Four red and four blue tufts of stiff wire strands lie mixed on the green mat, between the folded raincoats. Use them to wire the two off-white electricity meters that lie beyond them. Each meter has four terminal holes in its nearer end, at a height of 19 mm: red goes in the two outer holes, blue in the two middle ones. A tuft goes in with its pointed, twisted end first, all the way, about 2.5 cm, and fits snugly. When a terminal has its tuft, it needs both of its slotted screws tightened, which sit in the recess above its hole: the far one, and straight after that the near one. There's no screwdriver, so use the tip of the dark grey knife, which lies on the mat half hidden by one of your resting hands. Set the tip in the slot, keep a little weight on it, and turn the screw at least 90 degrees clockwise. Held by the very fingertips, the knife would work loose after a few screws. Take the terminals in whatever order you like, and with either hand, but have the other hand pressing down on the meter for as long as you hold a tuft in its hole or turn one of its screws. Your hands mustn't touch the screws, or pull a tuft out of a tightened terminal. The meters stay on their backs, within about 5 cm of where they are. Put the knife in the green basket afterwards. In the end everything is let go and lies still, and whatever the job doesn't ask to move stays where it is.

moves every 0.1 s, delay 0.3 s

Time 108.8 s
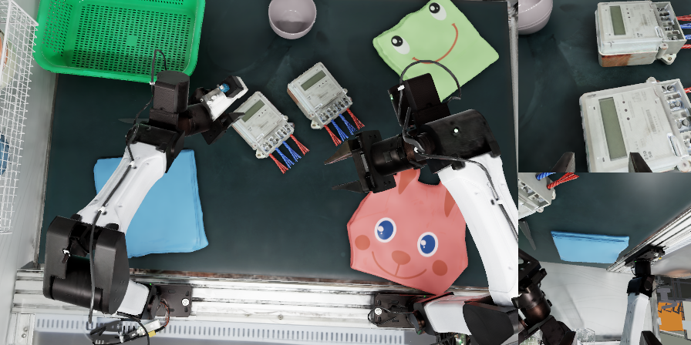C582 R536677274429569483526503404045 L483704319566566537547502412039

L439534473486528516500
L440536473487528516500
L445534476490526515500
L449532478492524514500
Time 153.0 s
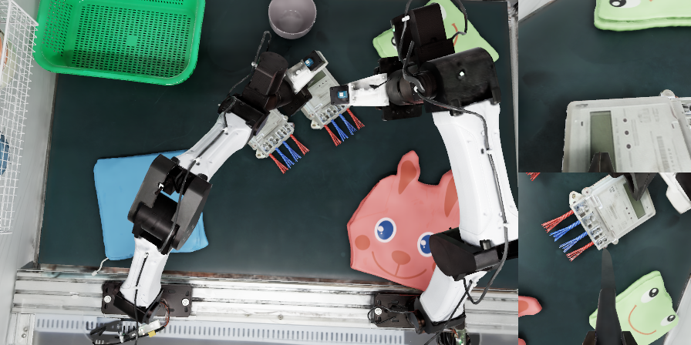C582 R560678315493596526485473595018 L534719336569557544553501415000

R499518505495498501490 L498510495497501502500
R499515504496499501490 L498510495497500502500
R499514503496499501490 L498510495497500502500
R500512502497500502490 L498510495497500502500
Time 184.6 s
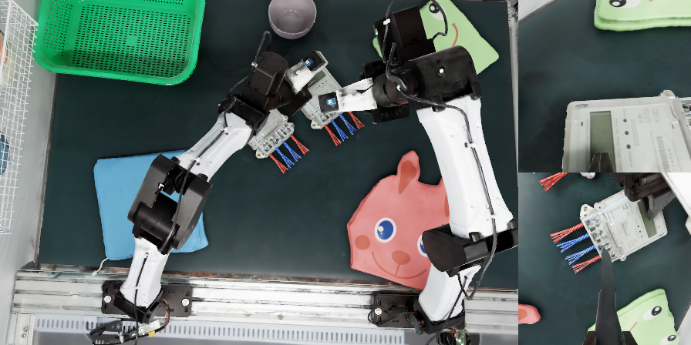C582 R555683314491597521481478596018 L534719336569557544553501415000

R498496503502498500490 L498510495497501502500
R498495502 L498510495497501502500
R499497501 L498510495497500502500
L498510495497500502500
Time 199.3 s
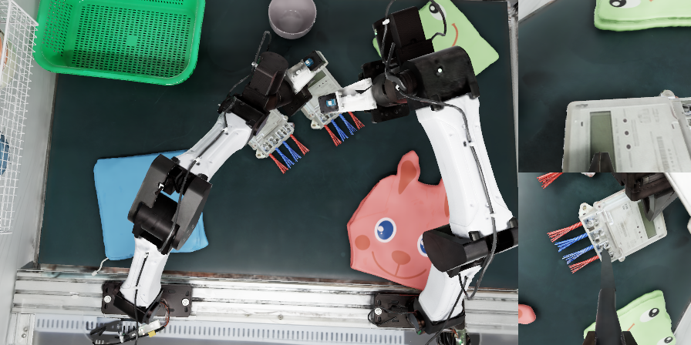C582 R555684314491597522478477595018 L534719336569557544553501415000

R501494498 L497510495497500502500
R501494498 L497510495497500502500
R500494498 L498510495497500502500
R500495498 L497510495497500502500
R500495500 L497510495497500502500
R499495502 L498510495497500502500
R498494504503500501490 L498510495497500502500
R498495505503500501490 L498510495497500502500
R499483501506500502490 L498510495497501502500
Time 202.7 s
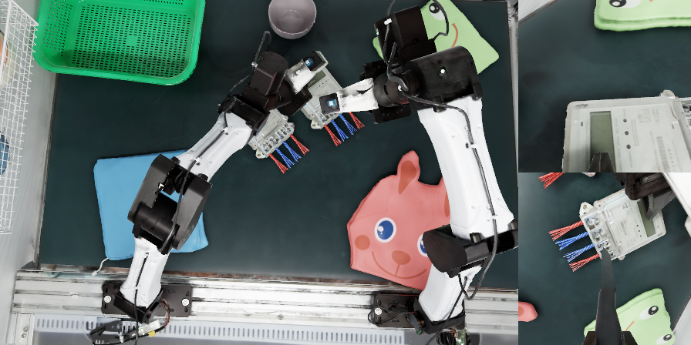C582 R555682314492597522478477595018 L534719336569557544553501415000

L498510495497500502500
R500501499 L498510495497501502500
R500502499 L498510495497501502500
R500504499498500500490 L498510495497500502500
R500505500 L497510495497500502500
R499505500 L497510495497500502500
R498507502 L498510495497500502500
R498507501 L498510495497500502500
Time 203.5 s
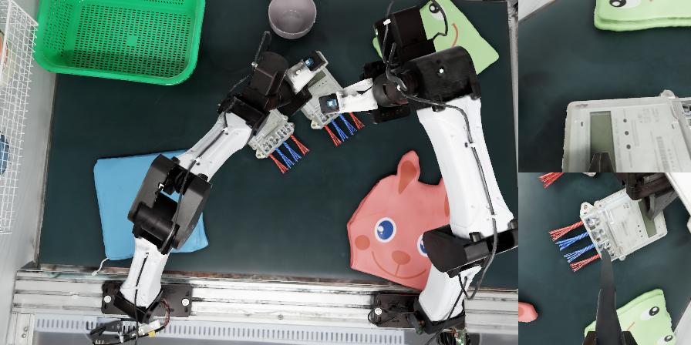C582 R555683314492597522478477595018 L534719336569557544553501415000

R499507500 L498510495497500502500
R499507500 L498510495497501502500
R500507500 L498510495497501502500
R500507500 L498510495497500502500
R499507499 L497510495497500502500
R499506499 L497510495497500502500
R499504500 L498510495497500502500
R499504500 L498510495497500502500
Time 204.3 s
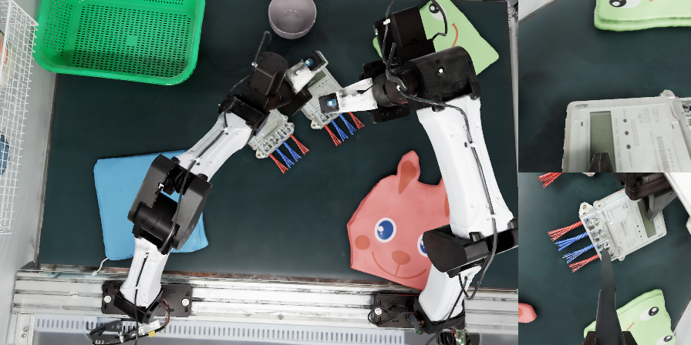C582 R555684314492597521478477595018 L534719336569557544553501415000

R499504500 L498510495497500502500
R499504500 L498510495497501502500
R499504500 L498510495497501502500
R499504500 L498509495497500502500
R499504500 L498510495497500502500
R500504500 L497510495497500502500
R499504500 L497510495497500502500
R499503500 L498510495497501502500
R496503498498499499490 L498510495497501502500
R494502496 L498510495497500502500
R493501495498498500490 L497510496497500502500
R492501493 L497510495497500502500
R492501494 L498510495497500502500
R492501495 L498510495497500502500
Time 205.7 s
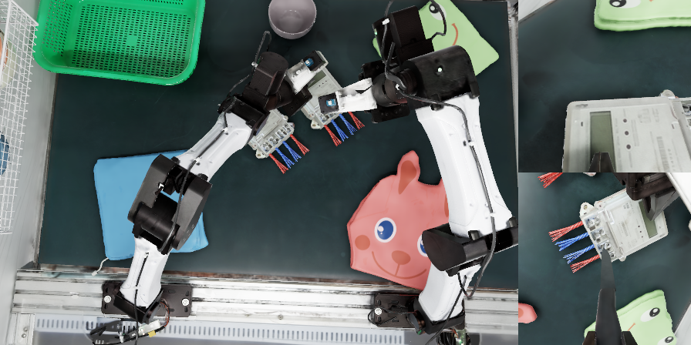C582 R555684314492597521478478595018 L534719336569557544553501415000

R494502496 L498510495497500502500
R497503498499499500490 L498510495497501502500
R499504500 L498510495497501502500
R500504500498500500490 L498510495497501502500
R500504499 L497510495497500502500
R500504499 L497510496497500502500
R499504499 L497510495497500502500
R499504500 L497510495497500502500
R499504500 L497510495497500502500
R499504500 L497510495497500502500
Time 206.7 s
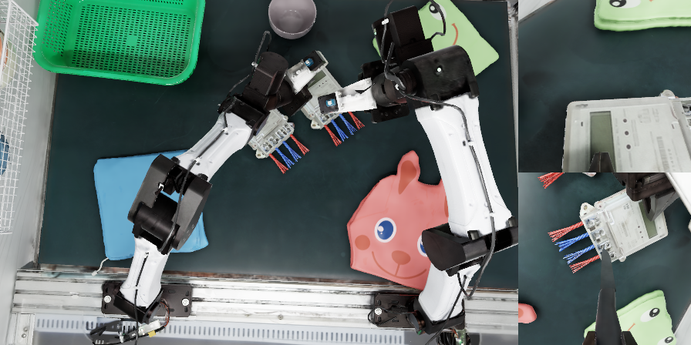C582 R555684314492597521478478595018 L534719336569557544553501415000

R499504500 L497510495497500502500
R499504500 L498510495497500502500
R500504500 L498510495497500502500
R500504500 L498510495497501502500
R499504500 L498510495497501502500
R499504500 L498510495497501502500
R499504500 L497510495497500502500
R501488495502500501490 L497510495497500502500
R503473490506500502490 L497510495497500502500
R503473490506500502490 L497510495497500502500
R502474492506500502490 L497510495497500502500
R502474493505500502490 L497510495497500502500
R502474494505500502490 L498510495497500502500
R502475495505500501490 L498510495497500502500
R502477495505500501490 L498510495497501502500
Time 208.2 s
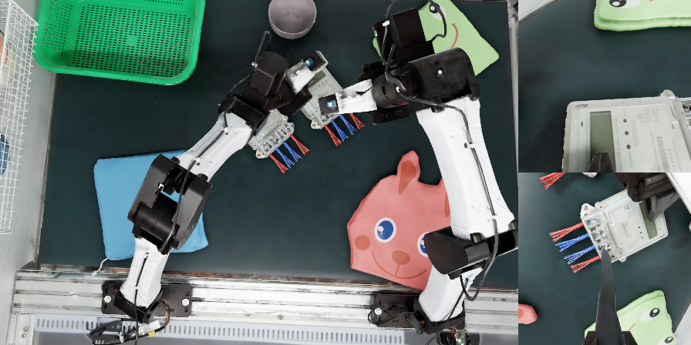C582 R555684314491597522478477595018 L534719336569557544553501415000

R501481497504500501490 L498510495497501502500
R501486500504500501490 L498510495497500502500
R501489501503500500490 L497510495497500502500
R501492502 L497510495497500502500
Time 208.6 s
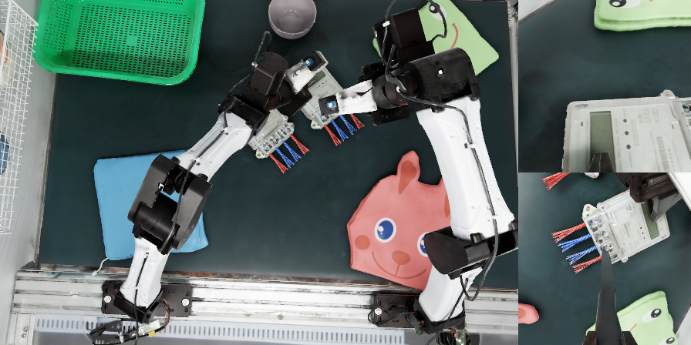C582 R555684313491597521478478595018 L534719336569557544553501415000

R501493503502500500490 L498510495497500502500
R501495503 L497510495497500502500
R500495503 L498510495497500502500
R500495502 L498510495497501502500
R500495503 L498510495497501502500
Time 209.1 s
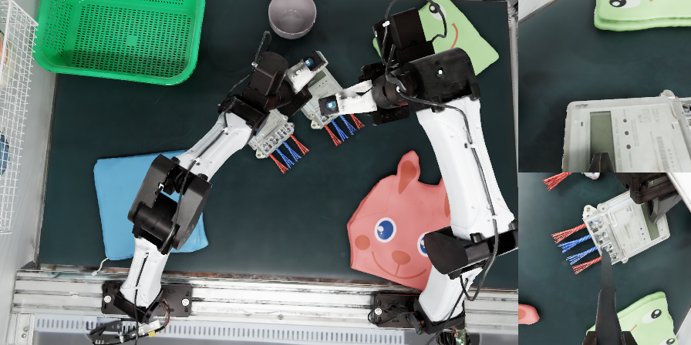C582 R555684313491597521478478595018 L534719336569557544553501415000

R501495503 L498510495497500502500
R501495503 L497510495497500502500
R501495503 L497510495497500502500
R500495503 L498510495497500502500
R500495502 L498510495497500502500
R500495501 L498510495497500502500
R501496500 L498510495497501502500
R501497500 L498510495497501502500
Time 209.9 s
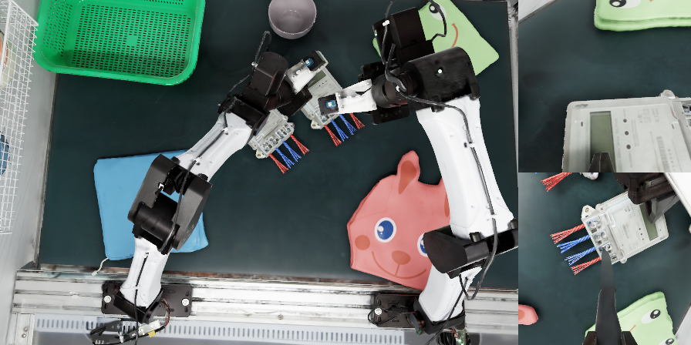C582 R555683314491597521478477595018 L534719336569557544553501415000

R501497500 L498510495497501502500
R501497500 L497510495497500502500
R501498500 L497510495497500502500
L497510495497500502500
L497510495497500502500
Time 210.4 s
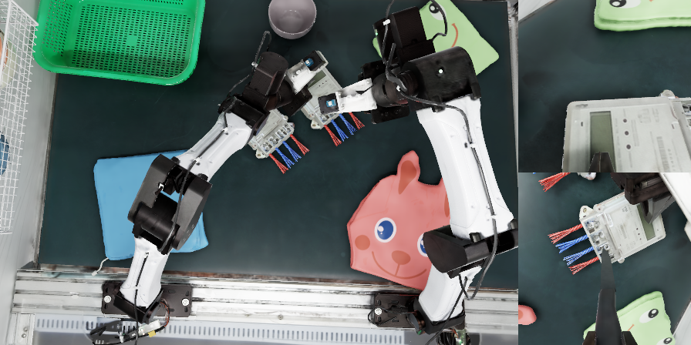C582 R555683314490597522478476595018 L534719336569557544553501415000

L497510495497500502500
L497510495497500502500
L497510495497500502500
L498510495497500502500
R502501499499501499490 L498510495497500502500
R503502499 L498510495497501502500
R503504499 L498510495497501502500
R502505500498501499490 L498510495497500502500
R500507501 L497510495497500502500
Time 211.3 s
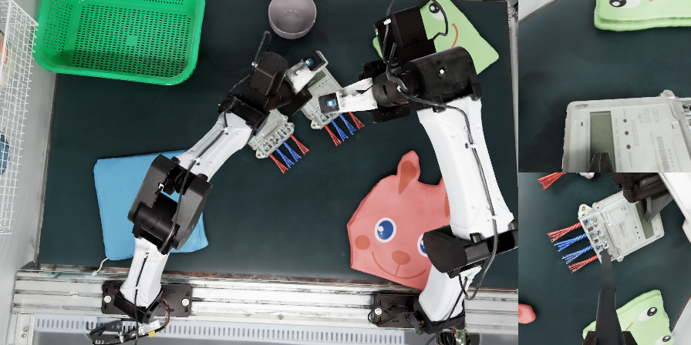C582 R555683314491597522478477595018 L534719336569557544553501415000

R500506502 L497510495497500502500
R499507502 L498510495497500502500
R499506502 L498510495497500502500
R499506502 L498510495497500502500
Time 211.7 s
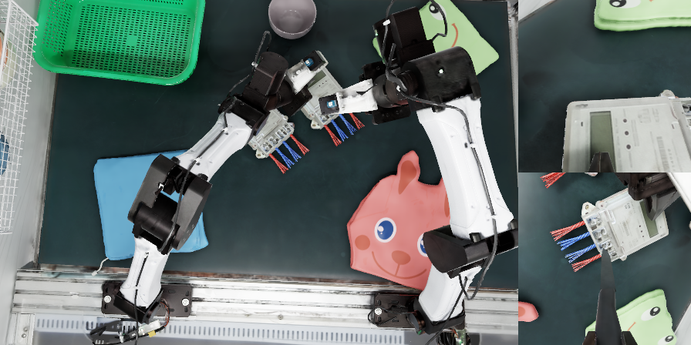C582 R556683314492597521478478595018 L534719336569557544553501415000

R500507502 L498510495497501502500
R500507502 L498510495497501502500
R499506502 L498510495497500502500
R499505501 L497510496497500502500
R500503501 L497510495497500502500
R500501501 L498510495497500502500
L498510495497500502500
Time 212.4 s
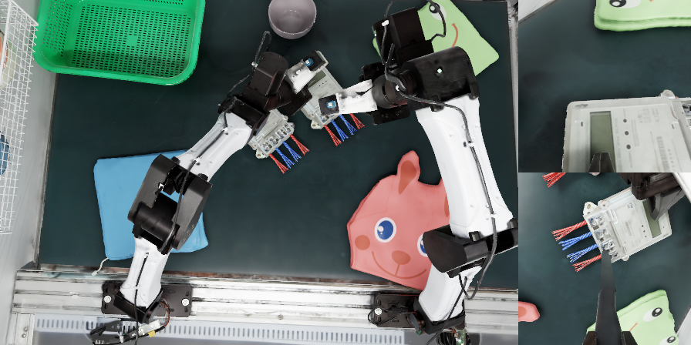C582 R556685313493598520478479595018 L534719336569557544553501415000

L498510495497500502500
L498510495497501502500
L498510495497501502500
R501485496503500501490 L498510495497500502500
R503470491506500503490 L497510495497500502500
R502471491506500503490 L497510495497500502500
R502472492506500502490 L498510495497500502500
R500477494505500502490 L497510495497500502500
R500483495504500502490 L498510495497500502500
R499486497503500501490 L498510495497501502500
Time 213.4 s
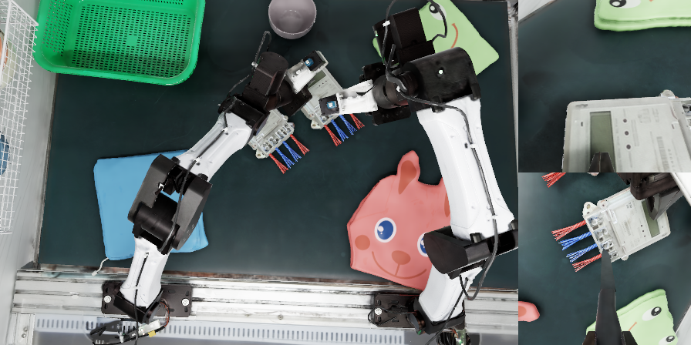C582 R556681313492597522478476595018 L534719336569557544553501415000

R499488497 L498510495497501502500
R499491498502500501490 L498510495497500502500
R499495500501500501490 L497510495497500502500
R499499501 L497510495497500502500
R499502502499500500490 L497510495497500502500
R499503502 L498510495497500502500
R498505502 L498510495497500502500
L498510495497501502500
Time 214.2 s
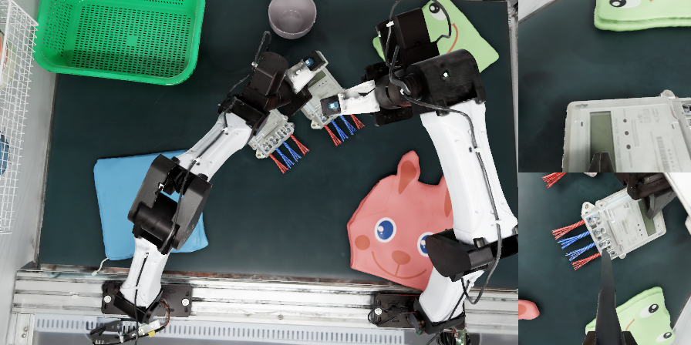C582 R556682313492597522478476595018 L534719336569557544553501415000

R499498500 L498510495497501502500
R500497499 L498510495497500502500
R500498499 L497510495497500502500
R500498499 L497510495497500502500
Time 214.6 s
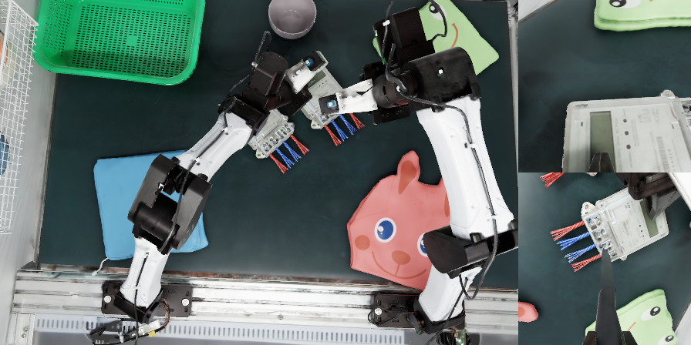C582 R555683314492597522479477595018 L534719336569557544553501415000

R500498499 L498510495497501502500
R500498499 L498510495497500502500
R500498499 L497510495497500502500
R500498499 L497510495497500502500
R500498499 L498510495497500502500
R499498499 L498510495497500502500
R499498499 L498510495497501502500
R500498499 L498510495497501502500
R499498499 L498510495497500502500
R499498499 L497510495497500502500
R498499499499500500490 L497510495497500502500
R498501500 L498510495497501502500
R498503501 L498510495497500502500
R498507502498499500490 L498510495497500502500
R498507502 L497510495497500502500
R498507502 L498510495497500502500
R497506502 L498510495497501502500
R498505502 L498510495497501502500
R498505502 L498510495497500502500
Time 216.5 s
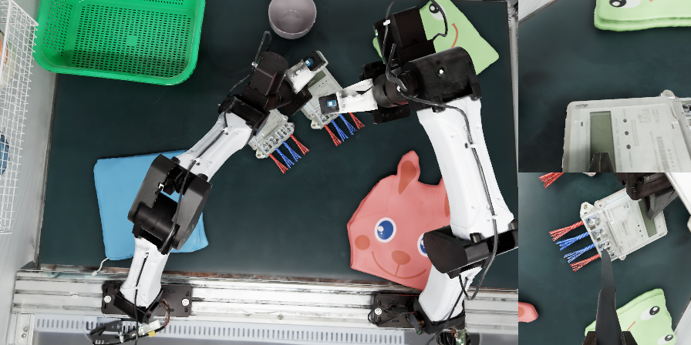C582 R555683314492597521479477595018 L534719336569557544553501415000

R498505501 L497510495497500502500
R498505501 L497510495497500502500
R498504501 L497510495497500502500
R498504500 L498510495497500502500
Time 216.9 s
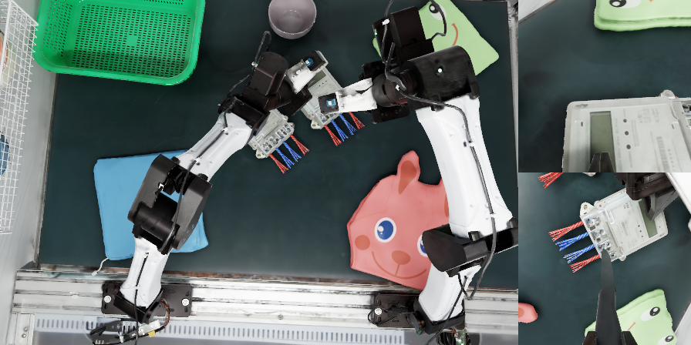C582 R555684314492597521479478595018 L534719336569557544553501415000

R499504500 L497510495497500502500
R499504500 L498510495497501502500
R499504500 L498510495497501502500
R499504500 L498510495497500502500
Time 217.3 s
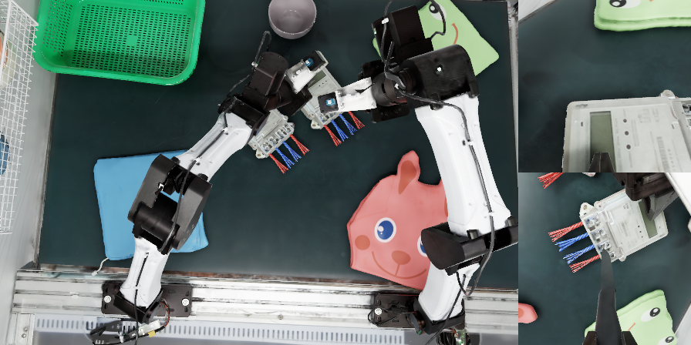C582 R555684314492597521478478595018 L534719336569557544553501415000

R499503500 L497510495497500502500
R499503500 L497510496497500502500
R499503500 L498510495497500502500
R499503500 L498510495497500502500
R499501499 L497510495497500502500
R499499498500500500490 L498510495497501502500
R498497498 L498510495497501502500
R498496497501500500490 L498510495497500502500
R499496497 L497510495497500502500
R499496497 L497510495497500502500
R499496497 L498510495497500502500
R499496496 L498510495497500502500
R499496496 L498510495497500502500
R499496497 L498510495497501502500
R499496497 L498510495497501502500
R499496497 L498510495497501502500
R499496498 L497510495497500502500
R499496498 L497510495497500502500
R500496498 L497510495497500502500
R500496498 L497510495497500502500
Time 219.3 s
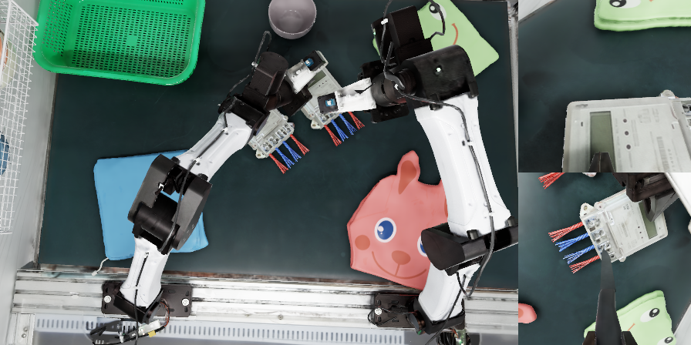C582 R555684314492597521478478595018 L534719336569557544553501415000

R500496498 L497510495497500502500
R501497498 L497510495497500502500
R501497499 L498510495497500502500
R502496499 L498510495497500502500
R502495499 L498510495497501502500
R502495499 L498510495497501502500
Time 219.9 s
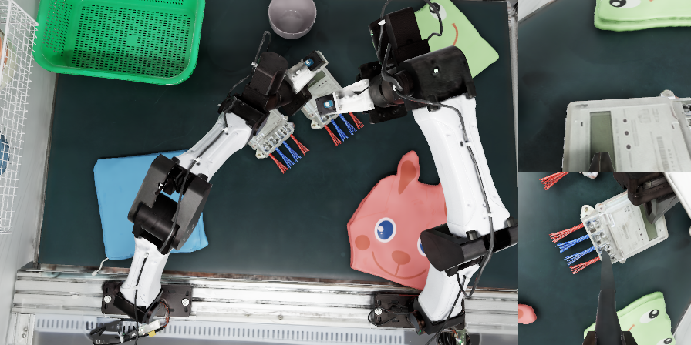C582 R554684314492598521477478595018 L534719336569557544553501415000

R501499501499509503490 L498510495497500502500
R501503502497518504490 L497510495497500502500
R502505503495538508490 L497510495497500502500
R503506504493555512490 L497510495497500502500
R504506504492568515490 L498510495497500502500
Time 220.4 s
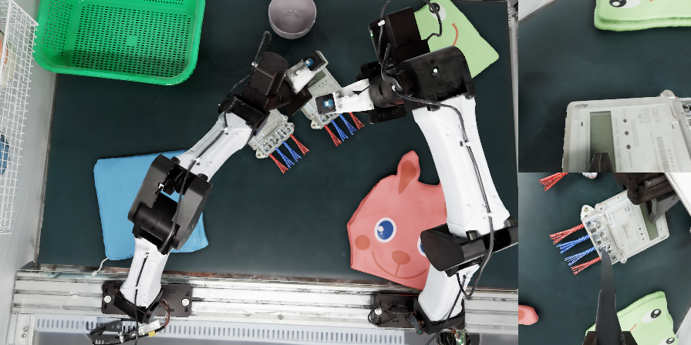C582 R554684314492598521483478596018 L534719336569557544553501415000

R504506503491576516490 L498510495497500502500
R504506503491580517490 L498510495497501502500
R504506502491582517490 L498510495497501502500
R504506502491583517490 L498510495497501502500
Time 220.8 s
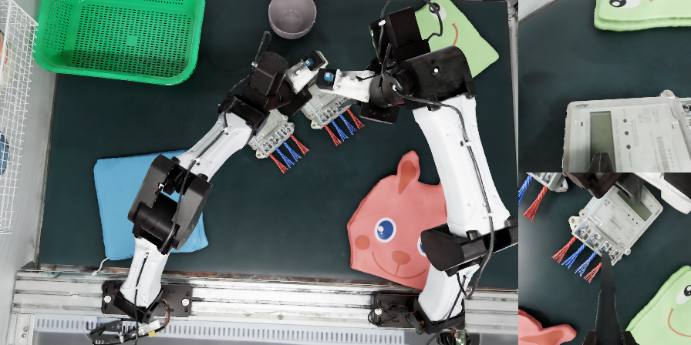C582 R555684314492598520539485591018 L534719336569557544553501415000

R504506501491583517490 L497510495497500502500
R504507501491583517490 L497510496497500502500
R504507500491583517490 L497510495497500502500
R503507500491583517490 L497510495497500502500
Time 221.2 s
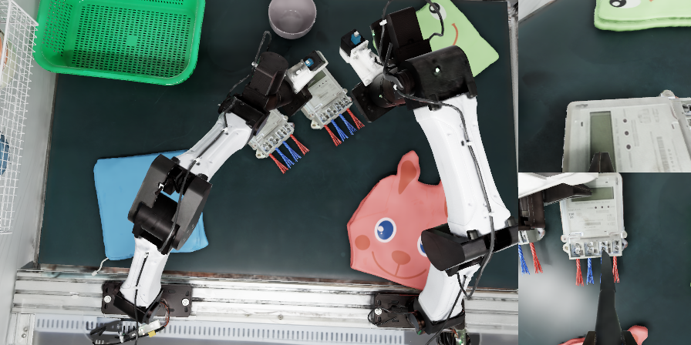C582 R556684314492598519593501537018 L534719336569557544553501415000

R503507500490583517490 L497510495497500502500
R502507500490582516490 L497510495497500502500
R502506500491580516490 L497510495497500502500
R501506500492566513490 L497510495497500502500
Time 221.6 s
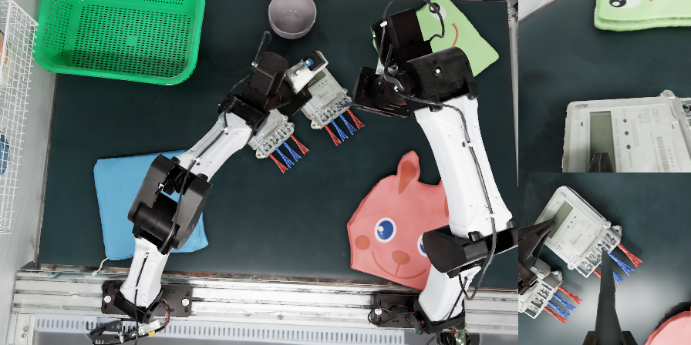C582 R556684313491598518590516460018 L534719336569557544553501415000

R502507501493552510490 L498510495497500502500
R503506501495533506490 L498510495497501502500
R504506501497520502490 L498510495497501502500
R506506504499511499490 L498510495497501502500
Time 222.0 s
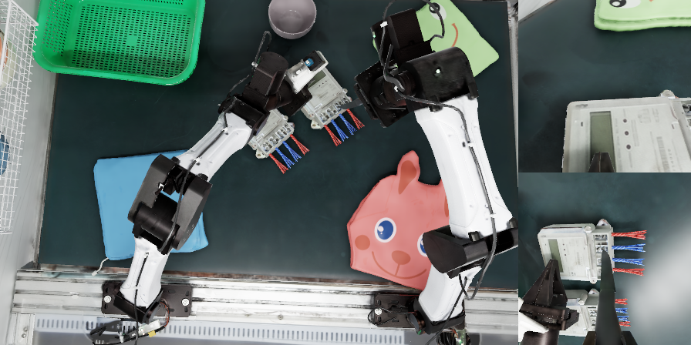C582 R555685312488598517539521410018 L534719336569557544553501415000

R506505506501506498490 L497510496497500502500
R506503507502503497490 L497510495497500502500
R506503507502502497490 L497510495497500502500
R506503507502501497490 L497510495497500502500
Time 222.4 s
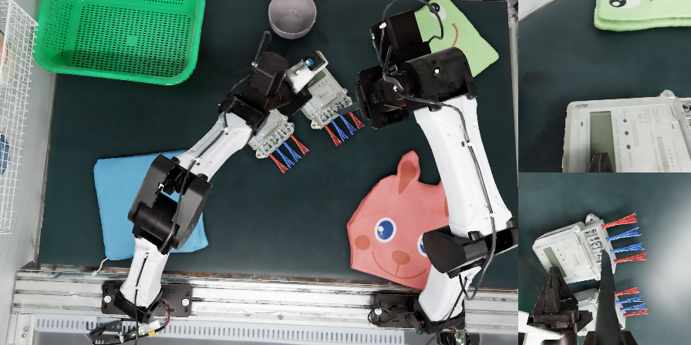C582 R554685310487598515528518406018 L534719336569557544553501415000

R506503507502501497490 L497510495497500502500
R505503506502501497490 L497510495497500502500
R505503505501500497490 L498510495497500502500
R504503504 L497510495497500502500
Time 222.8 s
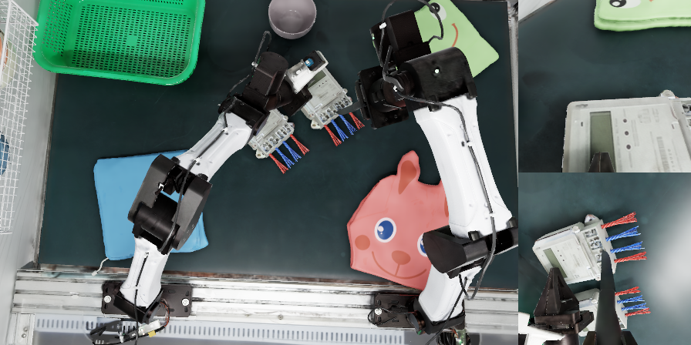C582 R554685311487598515527518405018 L534719336569557544553501415000

R502503502 L498510495497500502500
R499503501 L498510495497501502500
R499503500 L498509495497501502500
R499503500 L498510495497501502500
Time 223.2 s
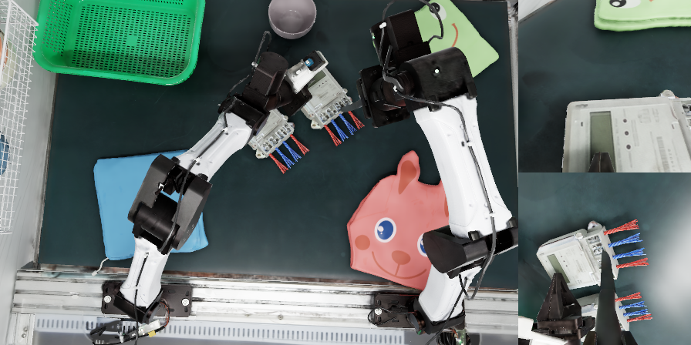C582 R556685312490598517527519406018 L534719336569557544553501415000

R498503500 L497510495497500502500
R498503500 L497510495497500502500
R498503500 L497510496497500502500
R498502500 L497510495497500502500
R498502500 L497510495497500502500
R498502500 L497510495497500502500
R499503500 L497510495497500502500
R499503500 L497510495497500502500
R500485494503500502490 L498510495497500502500
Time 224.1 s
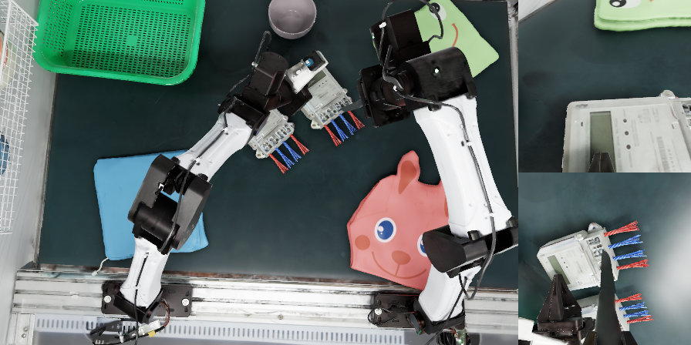C582 R556685312490598517527519406018 L534719336569557544553501415000

R501468489507500503490 L498510495497501502500
R502468489507500502490 L498510495497501502500
R502469490507500502490 L498510495497501502500
R502472492507500502490 L497510495497500502500
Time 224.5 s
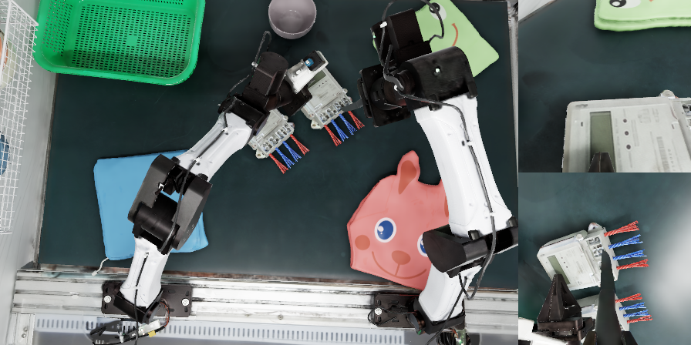C582 R556685312490598517527519406018 L534719336569557544553501415000

R502475493506500502490 L497510495497500502500
R501476493507493500490 L497510495497500502500
R501476494508486498490 L497510495497500502500
R501478495509468493490 L497510496497500502500
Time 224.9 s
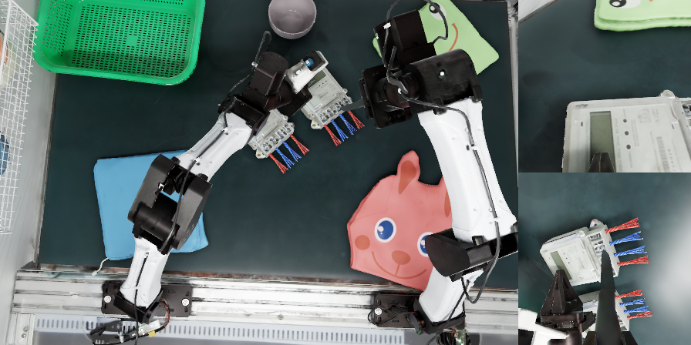C582 R556683311489598518527521406018 L534719336569557544553501415000

R500482496510452489490 L497510495497500502500
R499485497512436484490 L497510495497500502500
R498485499513425482490 L497510495497500502500
R497485498514419480490 L497510495497500502500
